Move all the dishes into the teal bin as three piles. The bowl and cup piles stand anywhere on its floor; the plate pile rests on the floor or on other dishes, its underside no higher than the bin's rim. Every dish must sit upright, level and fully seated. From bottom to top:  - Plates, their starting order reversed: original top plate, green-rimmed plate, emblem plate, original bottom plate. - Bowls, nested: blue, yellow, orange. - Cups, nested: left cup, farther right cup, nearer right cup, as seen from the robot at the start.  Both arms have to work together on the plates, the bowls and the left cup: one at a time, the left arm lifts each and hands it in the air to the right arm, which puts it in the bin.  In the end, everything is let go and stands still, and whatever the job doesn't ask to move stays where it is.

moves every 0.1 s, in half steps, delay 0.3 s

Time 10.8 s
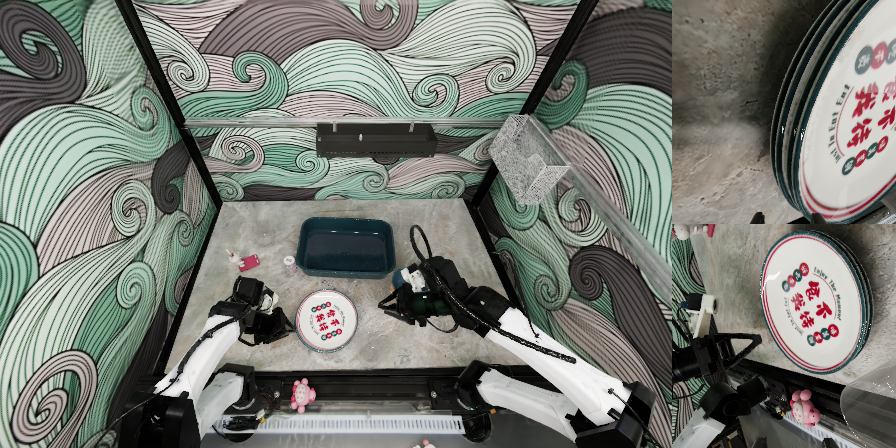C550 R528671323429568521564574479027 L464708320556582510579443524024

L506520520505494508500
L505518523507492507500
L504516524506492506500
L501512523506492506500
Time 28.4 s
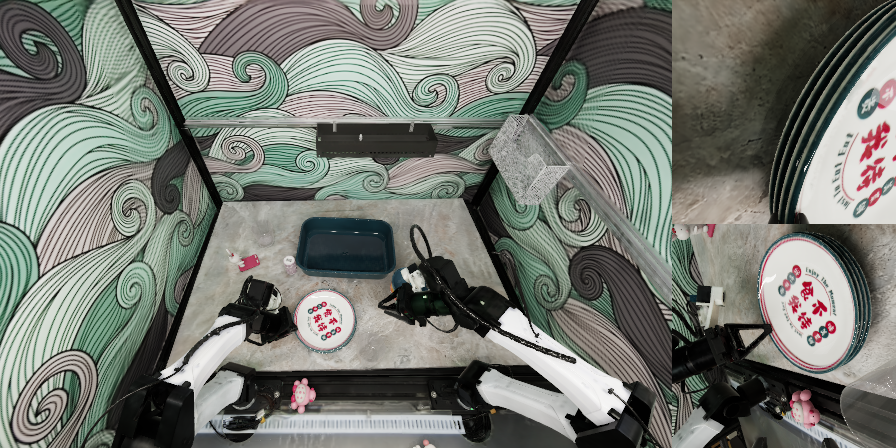C550 R528671323429568521564574479027 L466713324552584515580446526008

L496504493
L496504493
L497504492
L497504492
L497504492
L497504492
L498504494
L498504494
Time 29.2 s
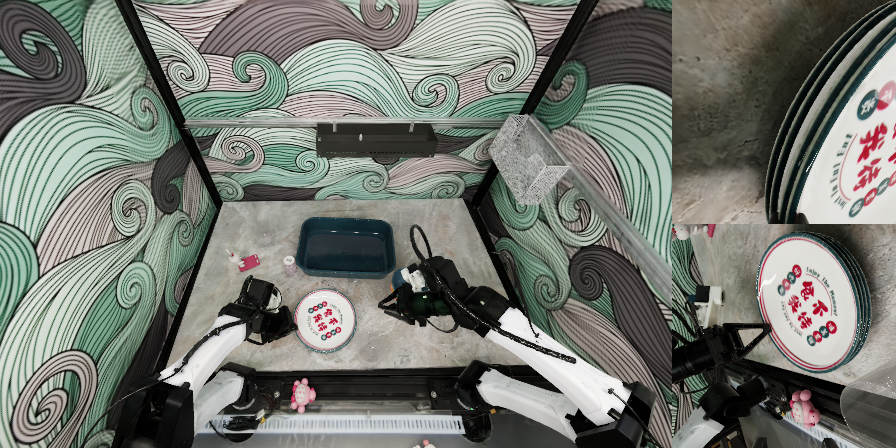C550 R528671323429568521564574479027 L466712324552584516580446526008

L498504494
L497504495
L498504497
L498504497
L498504497
L498504497
L498504497
L498504497
L498504497
L498504497
L498504497
L498504497
L498504497
L499504496
L499504496
L499504496
L498504497
L498504497
L498504497498500501514
L499502496498500501510
L501500497499500498507
L504492507
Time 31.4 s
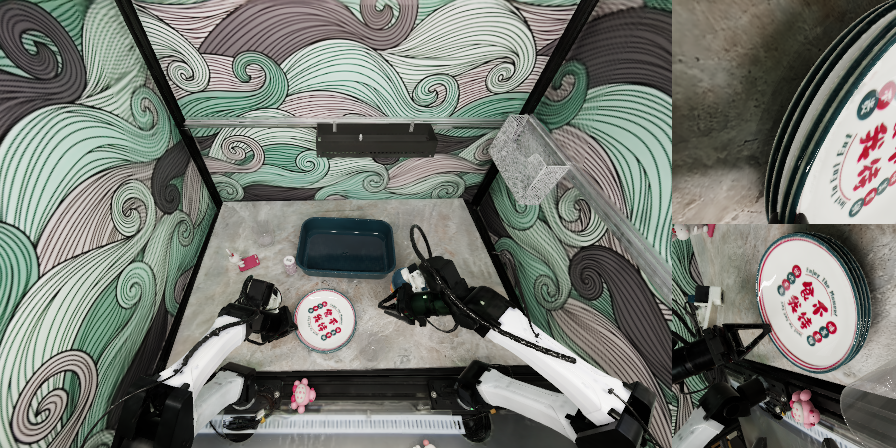C550 R528671323429568521564574479027 L466712324551584516580446526009

L504492507501496497500
L504492507
L504492507
L503492508501494497500
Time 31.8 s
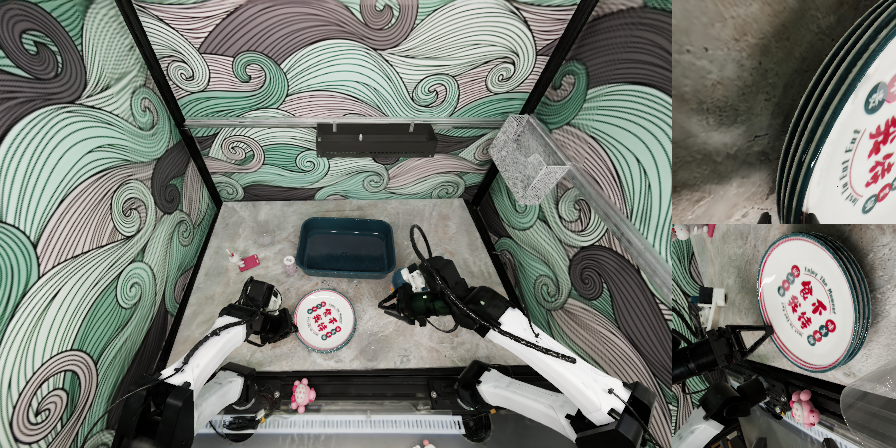C550 R528671323429568521564574479027 L466713323551585514581447525018

L503494508
L502492506
L499490506
L499490506
L499492506
L500492507
